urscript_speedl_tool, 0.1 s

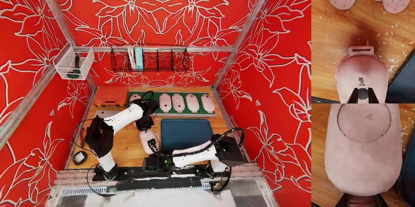R 11 798 242, -25 80 54, 91 1 42, 37. L -50 746 386, 2 100 1, 93 -2 37, 16. Camera 856, 2 78 63, 100 -2 0

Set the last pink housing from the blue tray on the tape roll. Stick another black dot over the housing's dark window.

speedl(in_tool([-0.001, 0.003, 0.000, -0.02, 0.00, -0.01]), a=5) # right
rq_move(187) # right
speedl(in_tool([-0.002, -0.003, 0.003, 0.00, 0.00, 0.00]), a=5) # left
rq_move(222) # left
